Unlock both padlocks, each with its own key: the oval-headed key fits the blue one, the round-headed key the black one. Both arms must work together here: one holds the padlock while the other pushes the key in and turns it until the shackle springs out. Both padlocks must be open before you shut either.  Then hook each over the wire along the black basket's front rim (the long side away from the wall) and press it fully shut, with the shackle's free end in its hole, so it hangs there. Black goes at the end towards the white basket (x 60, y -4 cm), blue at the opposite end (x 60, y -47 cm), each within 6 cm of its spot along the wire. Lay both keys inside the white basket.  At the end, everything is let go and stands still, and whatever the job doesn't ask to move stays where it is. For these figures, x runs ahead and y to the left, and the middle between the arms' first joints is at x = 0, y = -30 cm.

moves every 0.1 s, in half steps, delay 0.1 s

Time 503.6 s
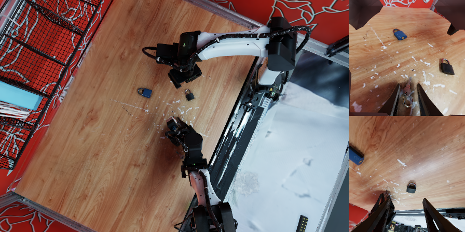C585 R512703302498596474585516551063 L504716266461557573581484556035

L504528483494498501500
L504528483494498501500
L502524486494498501500
L501514490
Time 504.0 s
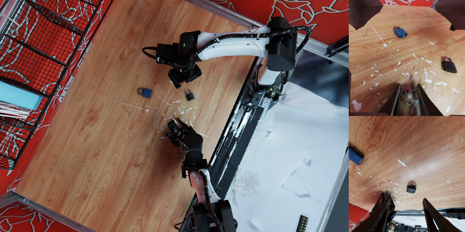C585 R512703302498596474585516551063 L504718265461557572581485557035

L501512492
L501512492
L501512492
L501512492
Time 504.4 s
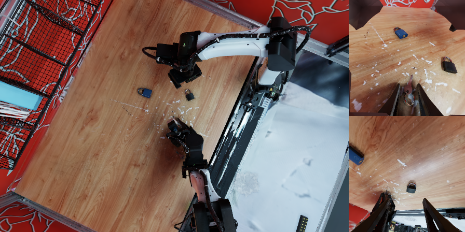C585 R512703302498596474585516551063 L504718265460556572581485557035

L501512492
L501512492
L501512492
L501512492
L501512492
L501512492
L501512492
L501512494
L501510492
L501506492496500499493
L503504492496500499493
L505506493496502499468
L505510493496502499472
L508508497497504496486
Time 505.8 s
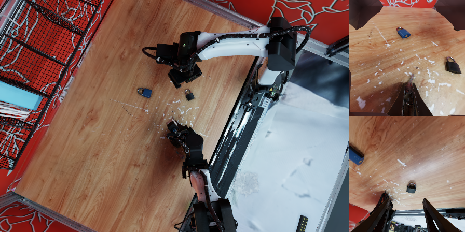C585 R512703302498596474585516551063 L503718264457556571580486559015

L508508497497504496486
L508508497498504498486
L508506497
L508508499496504499490
